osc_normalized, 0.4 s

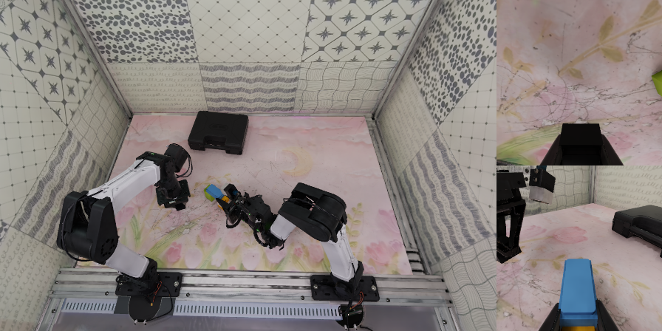R 275 89 68, 60 78 -19, 79 -61 0, 31. L 245 235 75, 0 0 -100, 34 -94 0, 31. Camera -160 -33 898, 57 3 -82, 2 -100 -2

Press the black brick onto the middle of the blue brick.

[0.000, 0.000, 0.000, 0.000, 0.000, 0.000, 1.00, 0.113, -0.176, 0.195, -0.007, 0.002, 0.227, 1.00]
